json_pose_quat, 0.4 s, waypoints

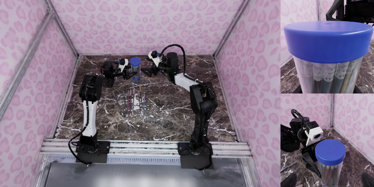R 475 -7 208, 37 91 -18, 93 -38 -1, 92. L 504 68 121, 23 -97 0, -97 -23 -1, 63. Camera -163 -3 963, 49 3 -87, 2 -100 -2
{"right": {"position": [0.475, -0.007, 0.208], "rotation": [0.360, -0.640, -0.425, -0.529], "gripper": 0.092}, "left": {"position": [0.504, 0.068, 0.121], "rotation": [0.435, 0.555, -0.441, 0.555], "gripper": 0.063}}

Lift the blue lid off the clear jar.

{"right": {"position": [0.488, 0.016, 0.205], "rotation": [0.360, -0.639, -0.425, -0.530]}, "left": {"position": [0.502, 0.069, 0.115], "rotation": [0.442, 0.562, -0.438, 0.545], "gripper": 0.021}}
